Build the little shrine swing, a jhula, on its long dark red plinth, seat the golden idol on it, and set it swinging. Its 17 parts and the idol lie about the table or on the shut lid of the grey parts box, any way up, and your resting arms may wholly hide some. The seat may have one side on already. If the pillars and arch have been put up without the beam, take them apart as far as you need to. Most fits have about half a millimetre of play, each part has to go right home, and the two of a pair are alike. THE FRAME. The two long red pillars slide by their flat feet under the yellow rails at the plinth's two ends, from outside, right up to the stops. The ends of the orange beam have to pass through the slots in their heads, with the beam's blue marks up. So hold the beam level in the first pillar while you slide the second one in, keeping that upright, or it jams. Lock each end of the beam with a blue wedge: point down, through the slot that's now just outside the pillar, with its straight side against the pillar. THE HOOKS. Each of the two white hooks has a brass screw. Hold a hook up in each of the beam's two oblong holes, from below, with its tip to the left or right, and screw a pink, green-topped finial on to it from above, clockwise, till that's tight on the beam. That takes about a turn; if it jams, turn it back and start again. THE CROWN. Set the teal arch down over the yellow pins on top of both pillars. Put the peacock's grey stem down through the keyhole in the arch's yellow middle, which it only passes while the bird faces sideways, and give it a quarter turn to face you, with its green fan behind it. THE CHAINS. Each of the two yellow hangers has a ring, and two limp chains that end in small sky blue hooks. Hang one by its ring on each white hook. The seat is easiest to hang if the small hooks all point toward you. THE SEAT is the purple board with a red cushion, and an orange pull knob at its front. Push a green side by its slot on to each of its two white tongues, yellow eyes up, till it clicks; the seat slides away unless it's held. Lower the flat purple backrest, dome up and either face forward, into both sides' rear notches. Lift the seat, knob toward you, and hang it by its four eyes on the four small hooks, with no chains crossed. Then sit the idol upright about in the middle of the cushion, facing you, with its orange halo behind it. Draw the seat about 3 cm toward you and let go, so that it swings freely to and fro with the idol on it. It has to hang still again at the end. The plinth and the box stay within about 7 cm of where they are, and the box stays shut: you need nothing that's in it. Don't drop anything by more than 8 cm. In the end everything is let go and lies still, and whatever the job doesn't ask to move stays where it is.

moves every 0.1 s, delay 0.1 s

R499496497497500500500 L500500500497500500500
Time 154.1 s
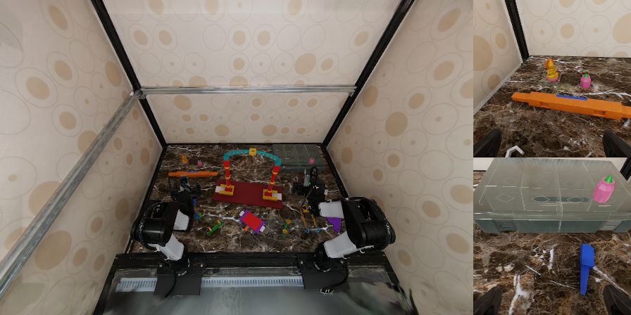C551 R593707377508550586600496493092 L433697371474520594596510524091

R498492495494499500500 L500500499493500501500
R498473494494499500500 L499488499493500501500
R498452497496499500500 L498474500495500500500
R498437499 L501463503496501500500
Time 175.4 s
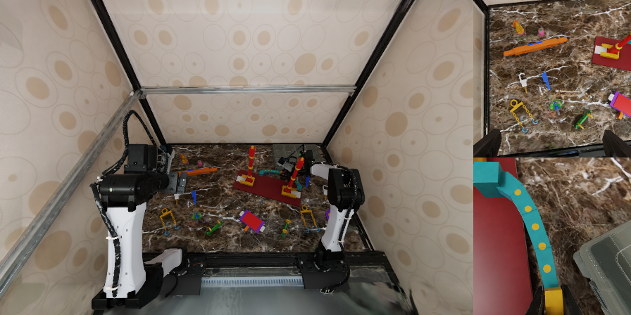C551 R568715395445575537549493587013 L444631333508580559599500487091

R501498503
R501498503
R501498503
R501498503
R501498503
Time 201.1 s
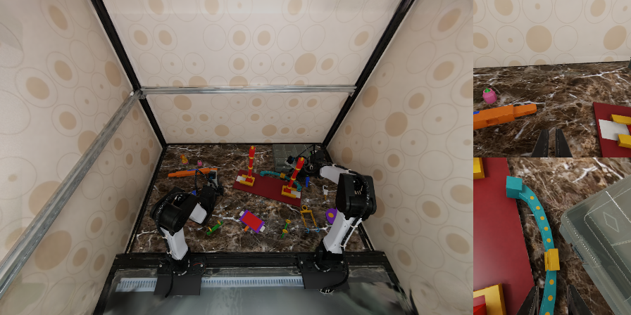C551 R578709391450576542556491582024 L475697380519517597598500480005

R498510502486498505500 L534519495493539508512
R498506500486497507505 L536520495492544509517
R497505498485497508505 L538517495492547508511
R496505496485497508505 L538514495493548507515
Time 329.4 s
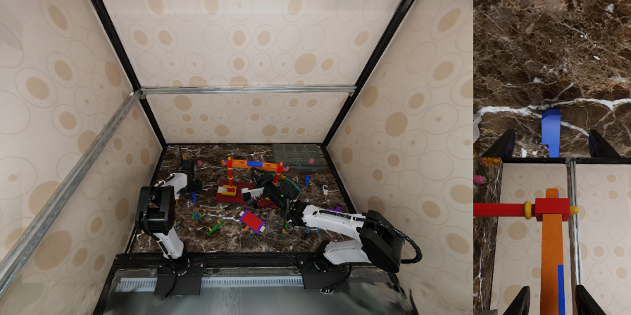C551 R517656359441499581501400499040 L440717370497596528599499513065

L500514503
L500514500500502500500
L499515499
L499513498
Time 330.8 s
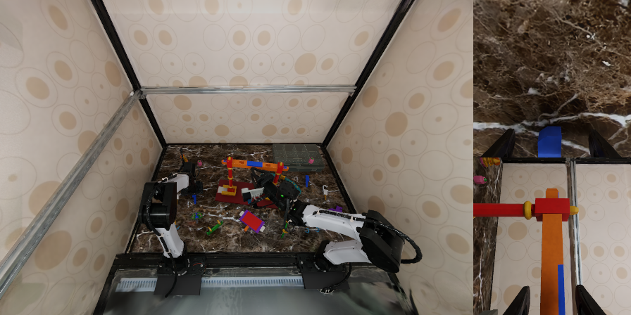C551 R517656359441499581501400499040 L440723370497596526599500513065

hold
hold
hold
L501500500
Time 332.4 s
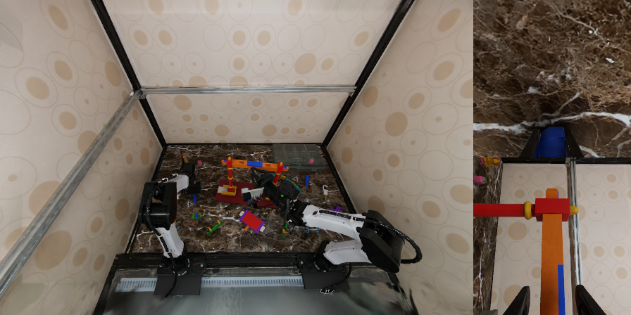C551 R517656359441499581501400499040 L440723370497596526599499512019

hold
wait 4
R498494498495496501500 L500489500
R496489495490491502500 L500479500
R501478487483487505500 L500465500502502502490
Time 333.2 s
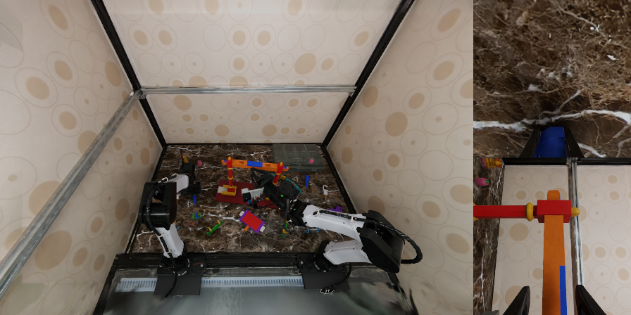C551 R516656358438502579500400503040 L440723369497597524599500512019

R507469481479485508500 L501452501505503504490
R509469477473483511500 L504436501511505505490
R507475477467481512500 L507426500516506507490
R500490488459479512500 L510421497520508508490
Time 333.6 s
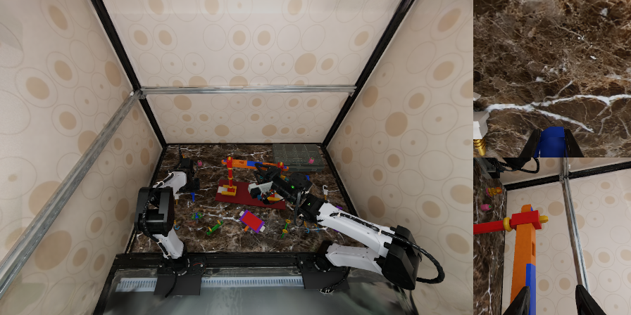C551 R520640354428505569513403521040 L440708369496595531600501510019

R495501496453478512500 L512419495523509508490
R496503499449479512500 L514420500528509508490
R497503498446480512500 L516421507532508509490
R503496493447481513500 L524425515535508509490
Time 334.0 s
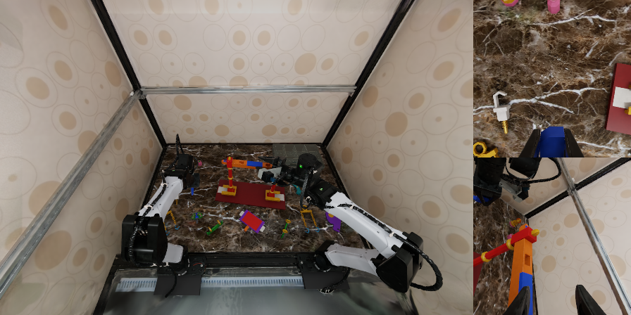C551 R522634357415518549521426564040 L446681368496582557600506499019

R507489491447483515500 L531427522538508508490
R506490495448484515500 L535425522540507506490
R502492502449485515500 L535421519541506504490
R494505513451486513500 L533415511541504500490
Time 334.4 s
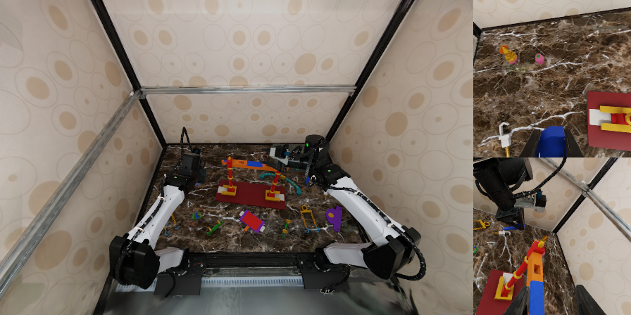C551 R525627359407519532522458588040 L457666371500563577599513490019

R489515521453487511500 L531410505542503497490
R490519518464492506500 L528410496540502494490
R494518511475496503500 L526411490539502491490
R498509501486498501500 L520419486535501489490
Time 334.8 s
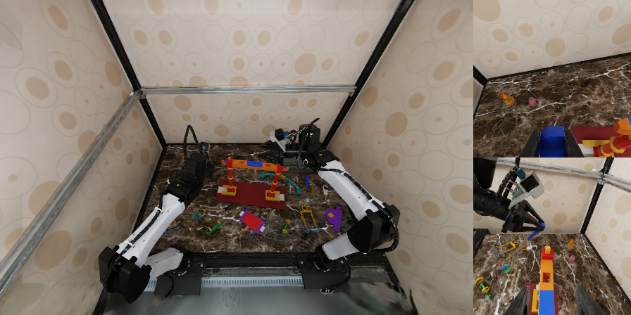C551 R522632366404520519518494598040 L469644371508535593598514486019

R499502498492498501500 L516426485532501488490
R500502499495498500500 L513444491526500489490
R500502499496499500500 L512459497522500490490
R500502500496499499500 L510473502519500491490
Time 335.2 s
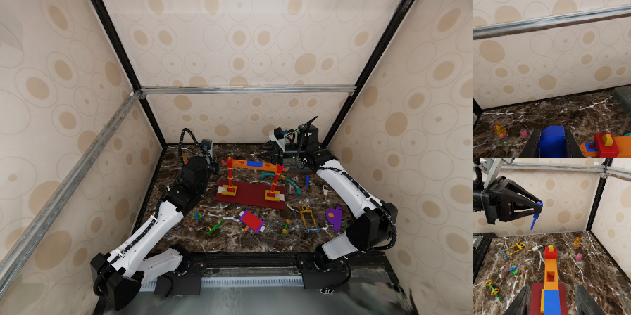C551 R522632366404520518518498598040 L476630368514512598598510485019

R500503500496499499500 L509479504518500491490
R500503500497499499500 L509481504517500491490
R500506501 L509479502518500490490
R500507501 L508477499518500490490
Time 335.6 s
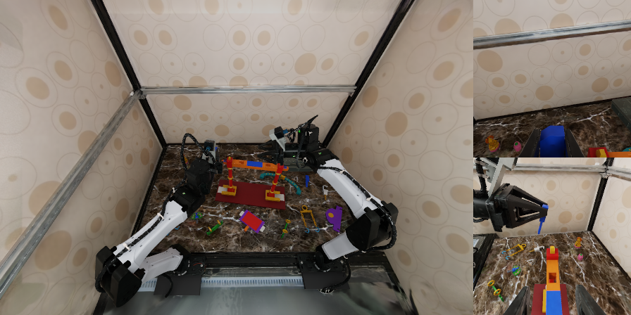C551 R522631366404521516517500599040 L479631371515504599599508485019

R500504502 L506478498518500489490
R500501501 L505478496518500489490
L504480495517500489490
L504478494517500490490
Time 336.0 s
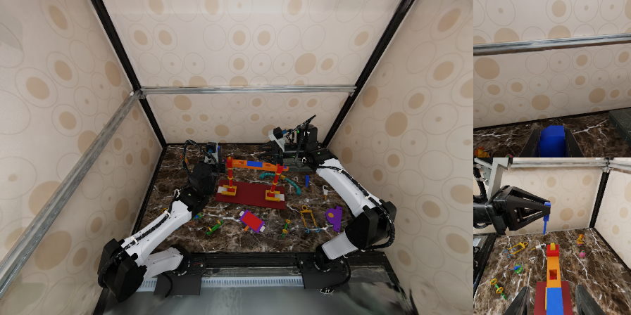C551 R522633366404522516517502599040 L481631372515496599599505485019

L503476494516500490490
L503478495514501492490
L503483495511501493490
L504487495509501494490
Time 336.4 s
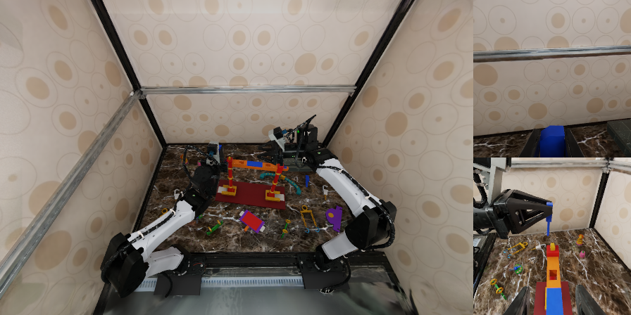C551 R522632366404521516517501599040 L483630373515488598599503485019

L505490496507501495490
L505490496507501495490
L505491497507501495490
L505491497507501496490
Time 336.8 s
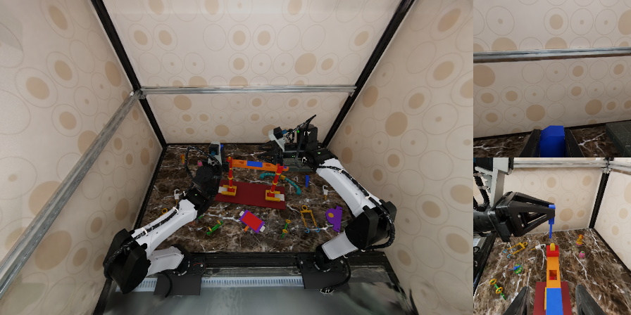C551 R522632366404521516517501599040 L484631374516488598599502485019

L505491498506501496490
L503491496506501496490
L502490495506500496490
L501487494506500495490
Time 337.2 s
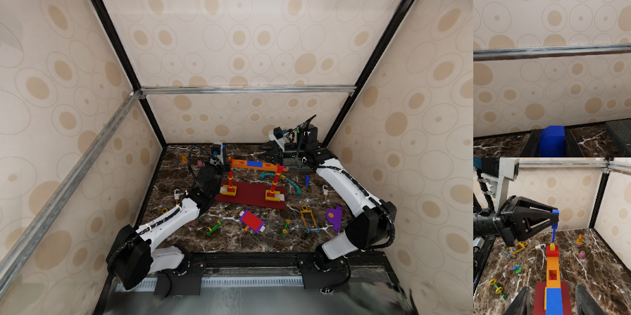C551 R522632366404521516517501599040 L486633375516489598599503484019

L500487494506500495490
L500486494506501495490
L499486493506500495490
L499486493506500495490
L499486494506500495490
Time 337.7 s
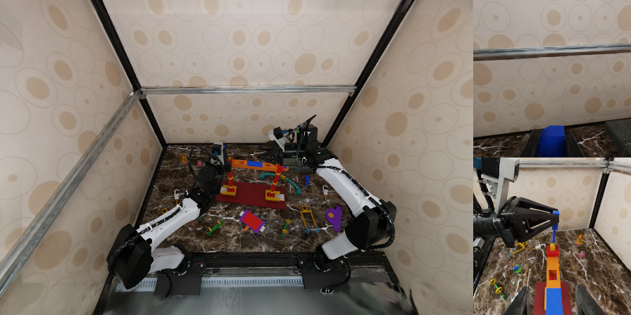C551 R522632366404521516517501599040 L486633375516488598599503484019

L499487494506501496490
L498489495505500496490
L499492496504500497490
L499493497503500498490
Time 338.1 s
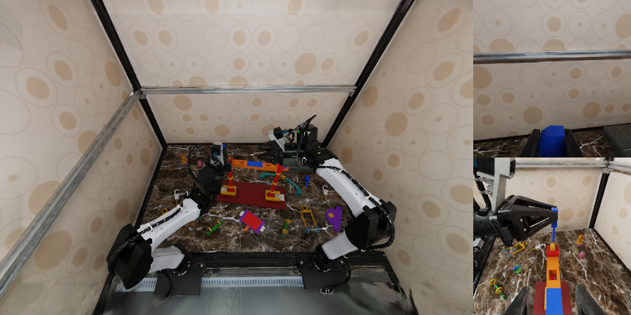C551 R522632366404521516517501599040 L486631374516484597599501484019

L499495498
L498497499
L499499499
hold
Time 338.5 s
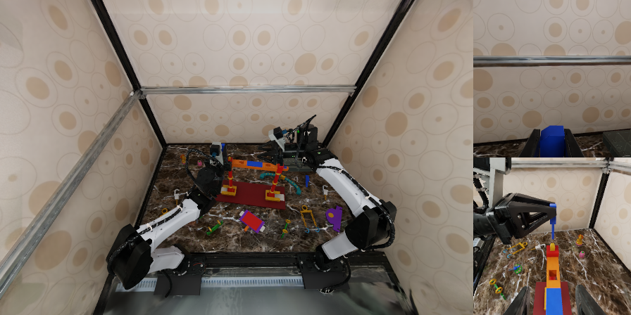C551 R522632366404521516517501599040 L486629373515482597599499484019

L500502501
L500503501
L500503501
L500502501
L501502500
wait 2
L501502500500500499490
L501502500500500497490
L501505500
L502506500500501497490
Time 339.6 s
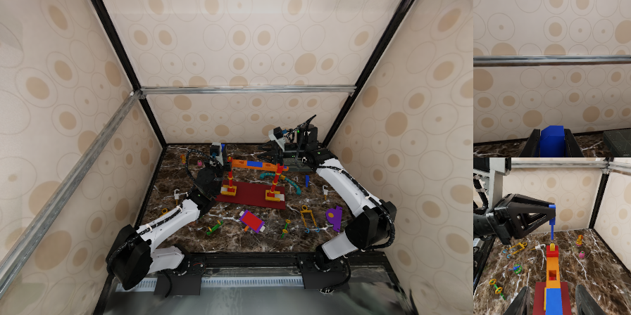C551 R522632366404521516517501599040 L485630373515483597599500485019

L503505500501501497490
L503506500
L504506501500501497490
L504506501
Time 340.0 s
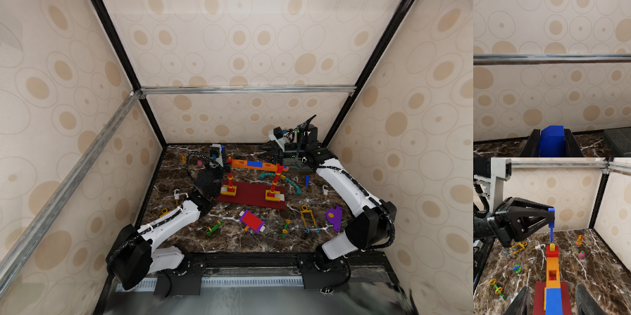C551 R522632366404521516517501599040 L485632373515483597599500485019

L505505502
L504505502500501498490
L504504502
L503503501
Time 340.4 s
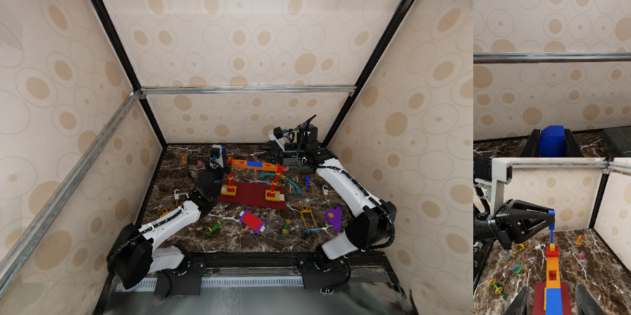C551 R522632366404521516517501599040 L486633373515483597599500484019

L503502501
L503501501
L503501501
L503501501
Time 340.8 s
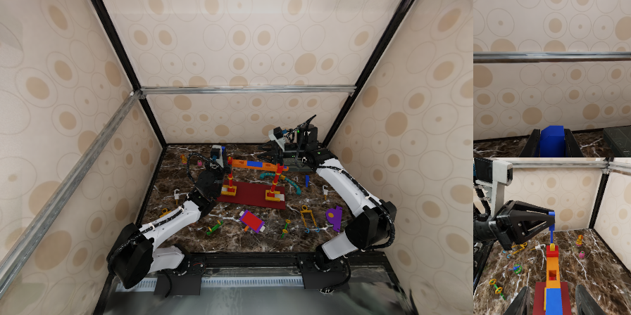C551 R522632366404521516517501599040 L486634373515483597599499484019

L502501501
hold
hold
hold
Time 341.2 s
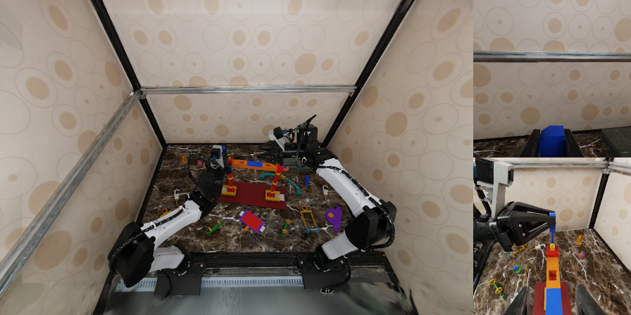C551 R522632366404521516517501599040 L486634373516482597599498484019

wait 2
L501501500
L501502500
L501504500
L501506499
L501507499
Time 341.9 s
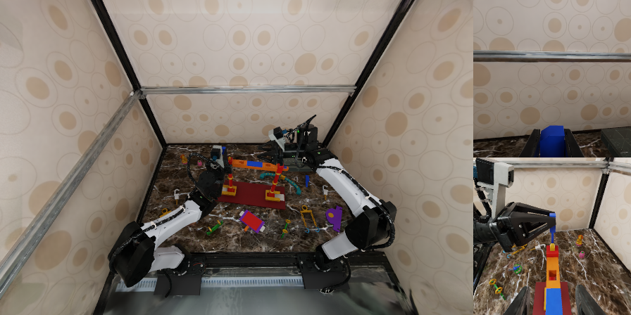C551 R522632366404521516517501599040 L486635373516483597599498484019

L501506499
L500506500
L500505500
L500507500
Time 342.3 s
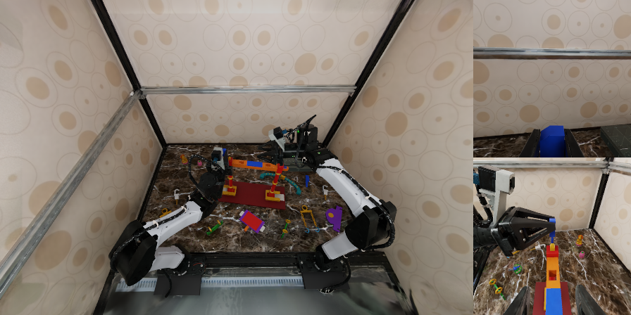C551 R522632366404521516517501599040 L487637373516483597599498483019

L500507500
L500505499
L500505499
L501505499
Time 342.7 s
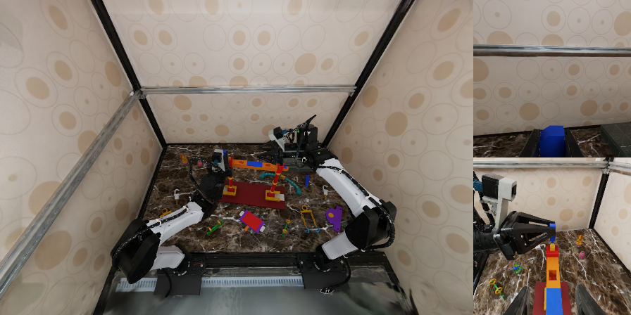C551 R522632366404521516517501599040 L487640373516483597599498483019

L501506500
L500505500
L499503500
hold
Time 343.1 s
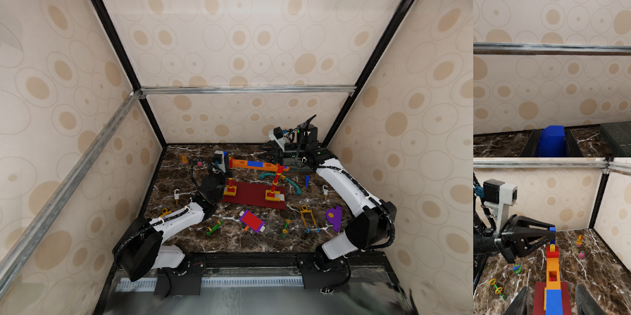C551 R522632366404521516517501599040 L488642373516483597599498483019

hold
hold
hold
L500503500499499501490
L500506501
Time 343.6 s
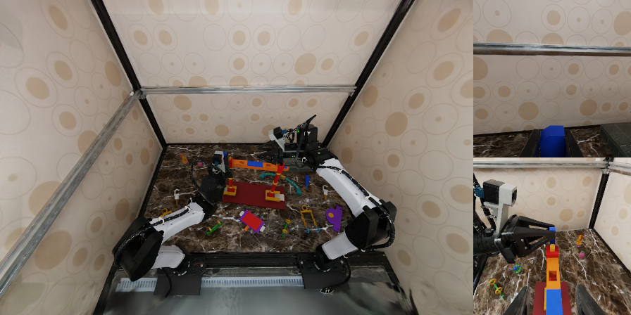C551 R522632366404521516517501599040 L487642373516482597599498483019

L501514502496499504490
L502522503494499506490
L502527503492499507490
L503535504489499509490
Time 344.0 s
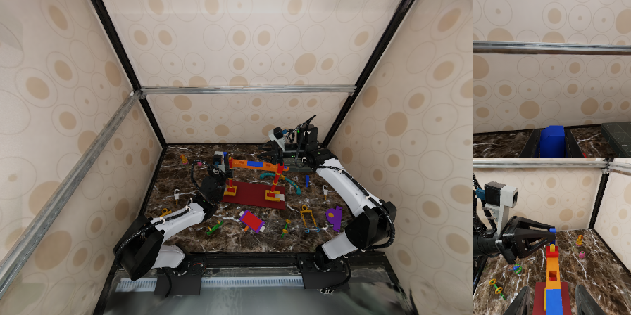C551 R522632366404521516517501599040 L487642373515483597599498485019

L504543505487499511490
L505550506485500513490
L506557507483500515490
L507563507480500517490
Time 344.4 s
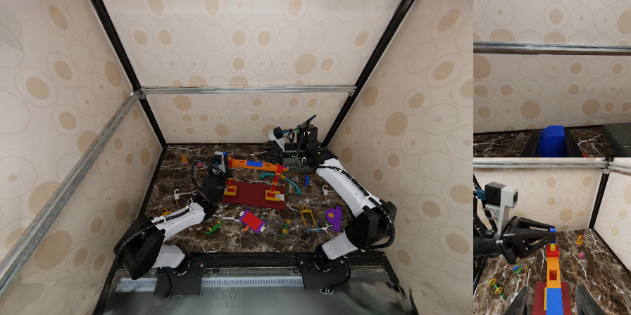C551 R522632366404521516517501599040 L487643374514482597599498485019

L506564507480500517490
L506567507479500517490
L506570507478500517490
L506572507477500517490
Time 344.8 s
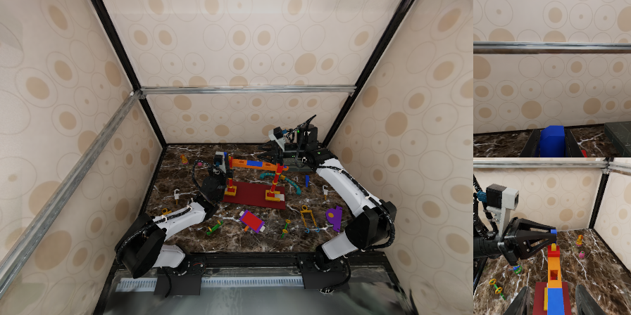C551 R522632366404521516517501599040 L487643374514483597599500486019

L506573507477500517490
L506572506477500517490
L506572506477500517490
L506573506476500517490
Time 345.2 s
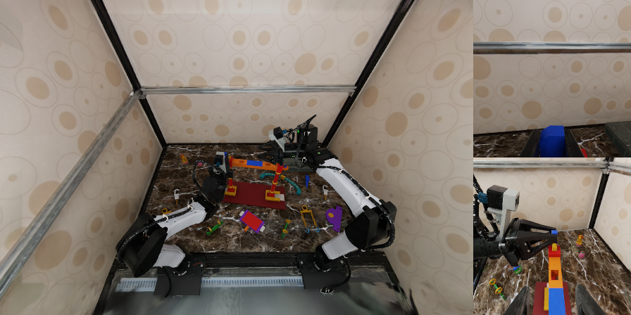C551 R522632366404521516517501599040 L487644374514483597599500486019

L506573506476500517490
L506573506476500517490
L506572506476500517490
L506573506476500517490
L506573506476500517490
L506573506476500517490
L506573506476500517490
L506573506476500517490
L506573506476500517490
L506573506476500517490
L506573506476500517490
L506573506476500517490
L506573506476500517490
L506573506476500517490
L506573506476500517490
L506573506476500517490
L506573506476500517490
L500500500500500500490
hold
L501503501
L501504501
R509509509494508496500 L501504501499500501514
R519517518487516491500 L501503501499500501510
R538523527479527486513 L501504501499500501506
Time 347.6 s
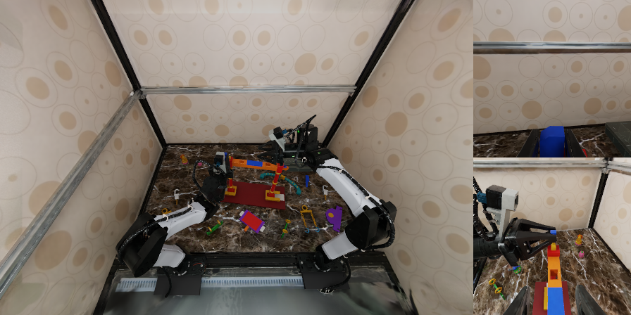C551 R525634369406525522524504597043 L487643374513482598599500487029

R553526532473534483513 L502504501
R565528529470539482517 L500502498
R572532524467540481511 L499499496500500501500
R575533516468540482508 L497501492
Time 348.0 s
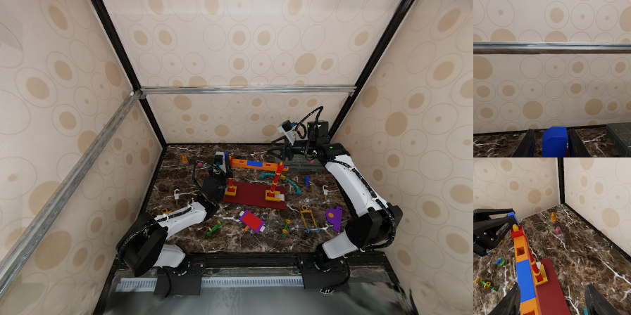C551 R542635377421542544554516582063 L487644374513482598599500487028

R576532510469540483500 L495501488499499501500
R570546510471536484500 L493503476
R563557513473533486500 L491503467500498500500
R553568522478528488500 L492505464499498501500
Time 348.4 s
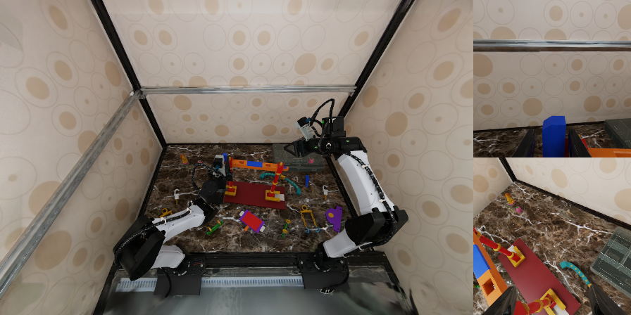C551 R564642382447563556582523553065 L487646368515484597599500485028

R547571530484525490500 L491505468
R544576527486523490500 L492501481500497501500
R545574525488523490500 L493501491
R546572520488523489500 L493498498
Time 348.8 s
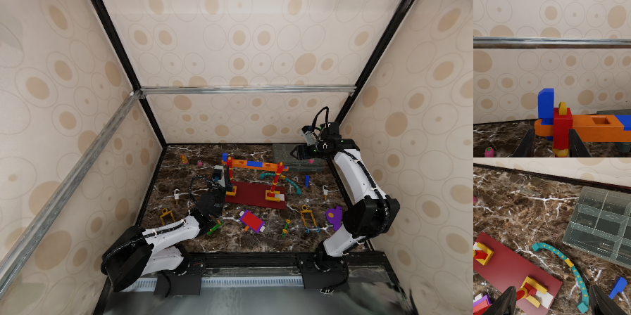C551 R577664389466577553593522529065 L487648360516484597599500484028

R547571516489523489500 L494497499
R548572509488523488500 L495497499
R549573503488523488500 L495497499
R550572496488523488500 L496497499
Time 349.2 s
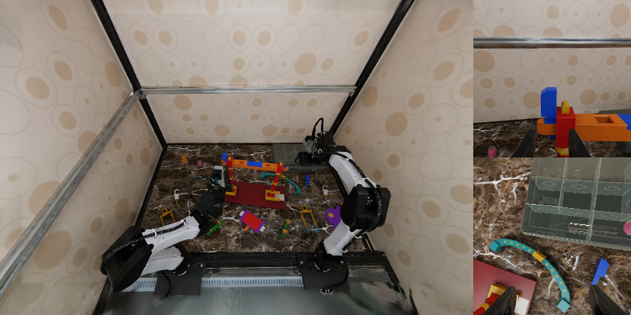C551 R592687391487587547599513503065 L486648360514484598599501486028

R550571491488522488500 L497497499
R546566486488521488500 L498499500
R543561483488519489500
R529543485491514493500
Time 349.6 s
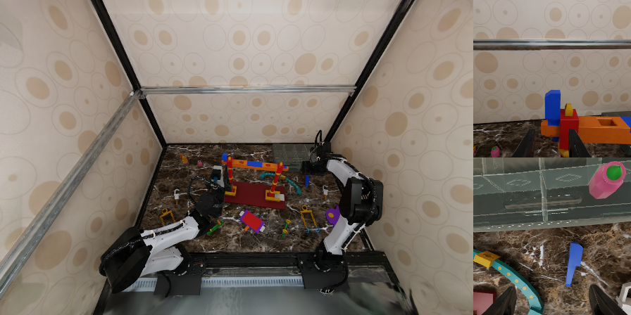C551 R604704388501592538599505486065 L485647360513483598599501487028

R517528488493509496500
R508515492496505498500
R504512493496503498500
R503512492496502498500
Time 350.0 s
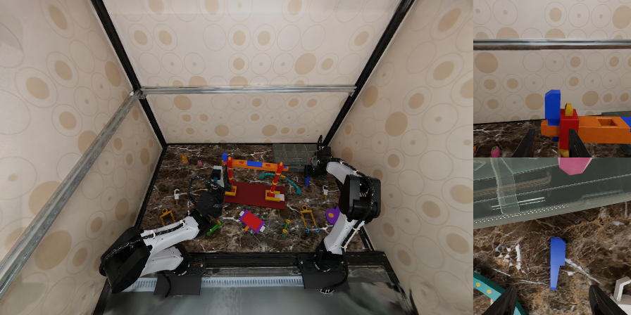C551 R607708387505593536598503480065 L485647360513484598599501487028

R503513492496502498500
R503512492496502498500
R503513491495502498500
R502512492496502499500
R501509494496501499500
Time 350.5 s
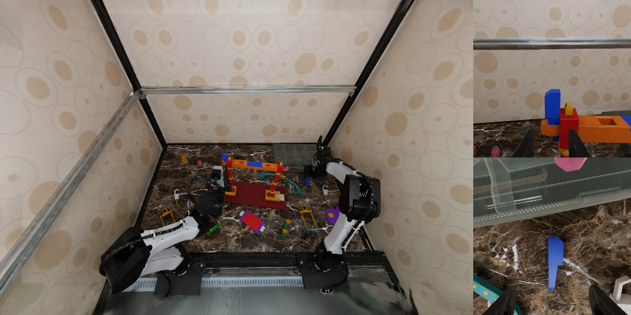C551 R608710386506594534598501479065 L485647360513484598599501487028

R500505496
R500501498
hold
hold
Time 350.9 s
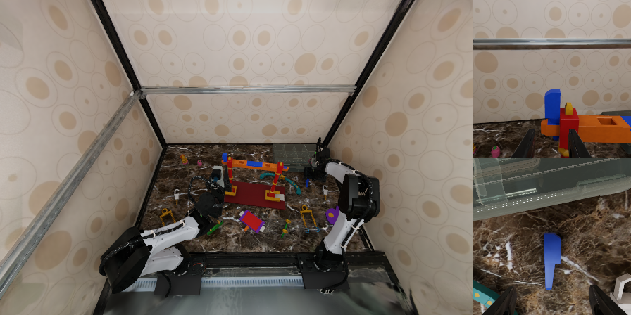C551 R608712385507594532598500478065 L485647360513484598599501487028

hold
hold
hold
hold
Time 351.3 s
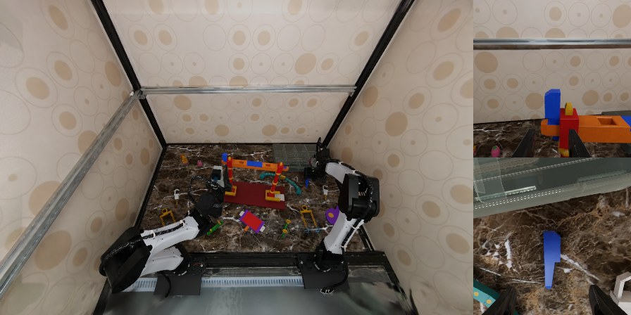C551 R608712384507595531598500478065 L485647360513484598599501487028

R500498501
R500498502
R500498502
R501501506503499500500
R501505510504498499500
R502513512504498499500
R502520512504498499500
